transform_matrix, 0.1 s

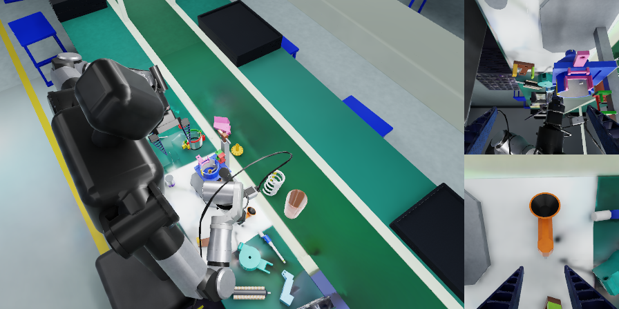R 281 -183 95, 26 2 -97, 0 -100 -2, 47. L 213 138 232, 0 -68 -73, 100 2 -2, 103. Camera 26 -536 1228, 29 45 -84, 83 -55 0
right matrix: 0.967 -0.003 0.256 0.281 -0.008 -1.000 0.021 -0.183 0.255 -0.023 -0.967 0.095; gripper: 0.047
left matrix: -0.023 1.000 0.001 0.213 0.731 0.017 -0.682 0.138 -0.682 -0.015 -0.731 0.232; gripper: 0.103

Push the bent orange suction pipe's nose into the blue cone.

right matrix: 0.967 0.001 0.256 0.283 -0.002 -1.000 0.012 -0.186 0.256 -0.013 -0.967 0.087; gripper: 0.046
left matrix: -0.023 1.000 0.000 0.213 0.731 0.017 -0.682 0.138 -0.682 -0.015 -0.731 0.232
